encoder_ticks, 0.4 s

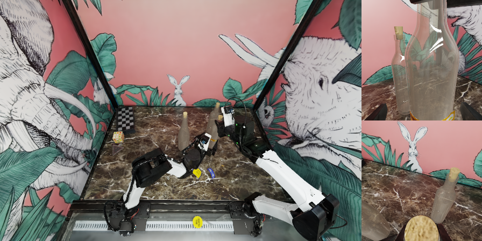R joints 28 65 59 -15 6 2, 353 -146 302, 88 32 -36, 34 -94 0, 29. L joints -58 117 54 71 -25 3, 324 -115 189, 82 -57 11, -57 -82 1, 82. Camera -130 60 881, 64 -1 -77, 0 -100 2
2362,2791,2719,1883,2113,2068,29,1383,3375,2658,2851,1759,2086,82

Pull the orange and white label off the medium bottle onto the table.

2362,2791,2719,1883,2113,2068,0,1388,3415,2695,2818,1789,2080,82
